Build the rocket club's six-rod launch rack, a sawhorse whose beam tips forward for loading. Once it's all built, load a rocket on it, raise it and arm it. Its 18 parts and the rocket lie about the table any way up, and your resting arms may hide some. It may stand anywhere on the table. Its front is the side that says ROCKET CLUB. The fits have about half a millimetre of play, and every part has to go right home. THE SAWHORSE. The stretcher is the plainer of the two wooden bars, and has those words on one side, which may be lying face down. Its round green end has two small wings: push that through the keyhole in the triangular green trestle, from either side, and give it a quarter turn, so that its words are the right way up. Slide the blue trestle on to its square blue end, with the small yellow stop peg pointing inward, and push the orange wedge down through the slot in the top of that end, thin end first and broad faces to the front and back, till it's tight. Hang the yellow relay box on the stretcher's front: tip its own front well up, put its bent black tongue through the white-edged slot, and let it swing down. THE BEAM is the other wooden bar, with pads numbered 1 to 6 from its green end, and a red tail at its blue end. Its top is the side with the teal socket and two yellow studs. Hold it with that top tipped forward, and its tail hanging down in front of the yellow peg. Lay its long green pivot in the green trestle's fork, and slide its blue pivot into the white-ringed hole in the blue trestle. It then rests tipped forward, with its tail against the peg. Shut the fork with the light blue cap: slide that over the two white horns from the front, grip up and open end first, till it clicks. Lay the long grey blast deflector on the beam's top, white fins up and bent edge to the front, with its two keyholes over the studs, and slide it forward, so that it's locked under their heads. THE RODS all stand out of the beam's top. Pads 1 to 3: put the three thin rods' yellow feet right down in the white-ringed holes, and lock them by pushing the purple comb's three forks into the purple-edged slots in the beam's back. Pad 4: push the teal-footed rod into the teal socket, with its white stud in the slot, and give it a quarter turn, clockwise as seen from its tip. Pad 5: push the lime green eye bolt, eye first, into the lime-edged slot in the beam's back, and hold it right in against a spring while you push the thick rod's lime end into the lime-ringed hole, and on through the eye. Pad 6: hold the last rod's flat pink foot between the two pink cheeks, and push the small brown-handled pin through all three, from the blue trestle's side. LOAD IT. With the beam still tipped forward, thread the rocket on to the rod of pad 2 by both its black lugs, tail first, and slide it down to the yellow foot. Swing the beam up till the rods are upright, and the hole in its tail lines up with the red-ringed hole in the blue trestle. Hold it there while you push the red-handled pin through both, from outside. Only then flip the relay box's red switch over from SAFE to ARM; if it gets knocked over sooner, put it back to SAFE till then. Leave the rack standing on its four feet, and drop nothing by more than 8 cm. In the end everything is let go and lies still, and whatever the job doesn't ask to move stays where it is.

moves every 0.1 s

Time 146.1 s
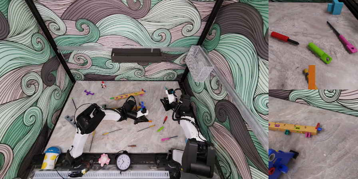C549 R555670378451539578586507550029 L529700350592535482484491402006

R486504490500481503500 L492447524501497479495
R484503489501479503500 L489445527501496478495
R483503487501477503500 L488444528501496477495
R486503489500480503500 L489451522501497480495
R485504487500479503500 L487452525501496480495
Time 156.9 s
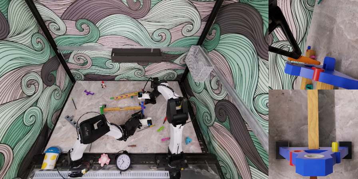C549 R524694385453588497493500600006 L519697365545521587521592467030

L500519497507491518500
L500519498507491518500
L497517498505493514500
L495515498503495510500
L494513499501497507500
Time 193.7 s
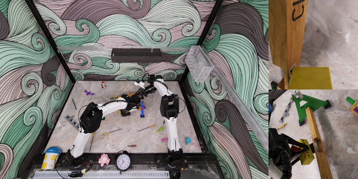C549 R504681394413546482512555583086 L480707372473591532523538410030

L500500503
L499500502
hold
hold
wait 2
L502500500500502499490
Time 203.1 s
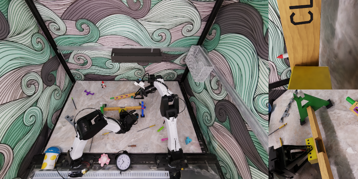C549 R504681394413546482512555583086 L479711376480536591501593464030

L499501502504497501490
L499502502504497501490
L499501502503497501490
L499501501502498501490
hold
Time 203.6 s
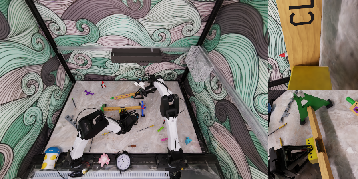C549 R504681394413546482512555583086 L479711376478532592502594467030

hold
hold
hold
hold
L500501500499500500527
L500501500499500500527
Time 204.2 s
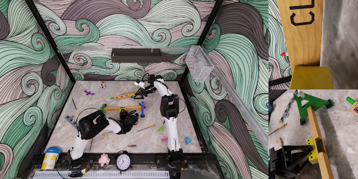C549 R504681394413546482512555583086 L479710377477531592502595469043

L500501500499500500524
L499505498
L499507497497502501500
L499507497497502501500
L499506497497502501500
L501504489497501501500
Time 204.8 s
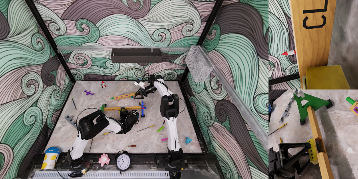C549 R504681394413546482512555583086 L479710377477531592502595469056

L503501483
L503498479
L503494484
L501489487
L499487489
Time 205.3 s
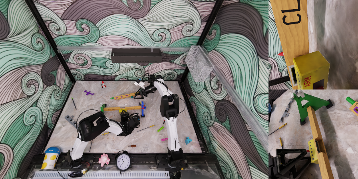C549 R504681394413546482512555583086 L481712371478534591501594465056

L499487489
L501487489
L501487490
L501486490
L501486491
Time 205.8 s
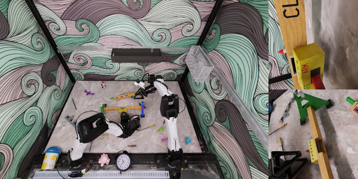C549 R504681394413546482512555583086 L481711367477534591500594465056

L501485494503499499500
L501486497503499499500
L501486500503499499500
L501487500503499499500
L501487500503500499500
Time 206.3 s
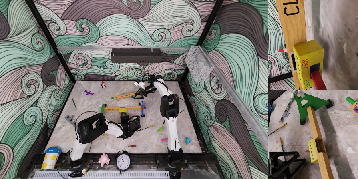C549 R504681394413546482512555583086 L481711366477534591500594465056

L502487500503500499500
L501489500
L501493500
L500498500
hold
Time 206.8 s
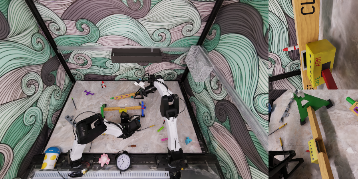C549 R504681394413546482512555583086 L482707366477532592501595467056

hold
hold
hold
hold
hold
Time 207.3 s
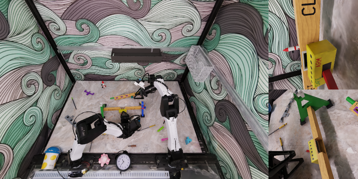C549 R504681394413546482512555583086 L482707366477532592501595468056

R513500497500502500500 L502488493496500498500
R527500493500505500500 L505474487492501495500
R537498490501507501500 L508462482489502493500
R530493497505506501500 L508470487490502493500
R529491498507506501500 L502483494487501495500
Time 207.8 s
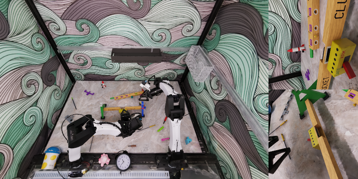C549 R515681390412546487518558580086 L485694363482537591508593464056

R530495495506506501500 L496496499483500498500
R531499490504506500500 L495498501481500497500
R537498492504507500500 L494496509481500494500
R541497493504508500500 L492496515480500492500
R538498491504507500500 L493500517480501492500
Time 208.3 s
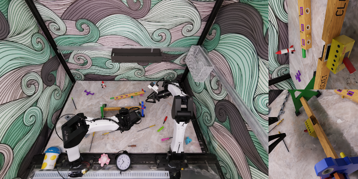C549 R529681386411545497526557578086 L483692365484554583513584448056

R524498493503504500500 L495503520478503490500
R509498496503501499500 L496502522477506488500
R499499498 L497500525476507485500
R497500497 L498497527477509483500
R497500498 L501497526478511480500
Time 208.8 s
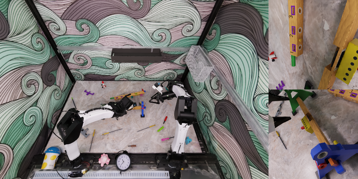C549 R535681385411545501529556578086 L477691377495574568524567429056

R497500498 L502498525479513479500
R498499499 L503497525481514477500
L505496526484515476500
L506498526486516475500
L507502526487517475500
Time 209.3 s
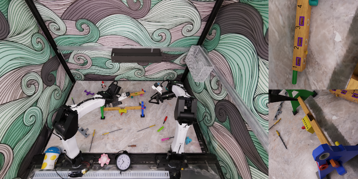C549 R534680385411545501528555579086 L472687389518581556532549419056

L509504528490518474500
L510502530493518472500
L512501531496518472500
L514500532499518471500
L521509532501517473500
